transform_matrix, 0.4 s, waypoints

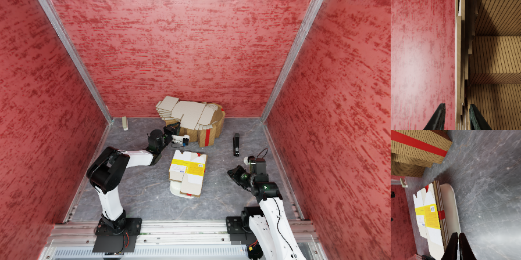R 201 -227 144, 59 44 -68, -31 -65 -69, 0. L 462 36 201, 85 -53 -3, -2 1 -100, 26. Camera -156 -41 891, 65 -2 -76, -2 -100 1
right matrix: 0.744 -0.310 0.592 0.201 -0.620 -0.650 0.439 -0.227 0.248 -0.694 -0.676 0.144; gripper: 0.000
left matrix: -0.528 -0.023 0.849 0.462 -0.849 0.013 -0.527 0.036 0.001 -1.000 -0.026 0.201; gripper: 0.026

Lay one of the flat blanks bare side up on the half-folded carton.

right matrix: 0.743 -0.311 0.592 0.201 -0.621 -0.649 0.439 -0.227 0.248 -0.694 -0.676 0.144
left matrix: -0.528 -0.024 0.849 0.462 -0.849 0.011 -0.528 0.036 0.003 -1.000 -0.026 0.201; gripper: 0.000
